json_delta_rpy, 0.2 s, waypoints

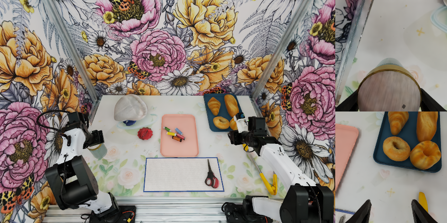R 339 -295 140, 66 11 -75, 17 -99 0, 59. L 309 444 119, 33 11 -94, 34 -94 1, 82. Camera -131 53 886, 65 0 -76, 0 -100 -1

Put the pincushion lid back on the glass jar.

{"right": {"position": {"x": 0.2, "y": -0.2, "z": 0.4}, "rotation": {"roll": -0.3, "pitch": -0.2, "yaw": 0.0}, "grip": 0.64}, "left": {"position": {"x": -3.6, "y": -1.9, "z": -10.1}, "rotation": {"roll": -1.8, "pitch": 6.3, "yaw": -0.1}, "grip": 0.81}}
